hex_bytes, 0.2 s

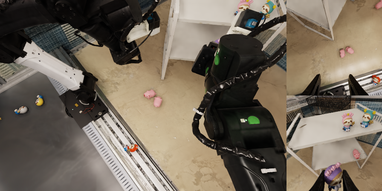R 184 355 293, 26 36 90, 94 12 -32, 30. L -23 442 344, 47 86 20, 36 2 -93, 44. Camera 700, 0 91 42, 100 0 0

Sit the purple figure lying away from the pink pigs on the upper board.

91B7FA8958AB8BA746B798037F68047FD8027E6875
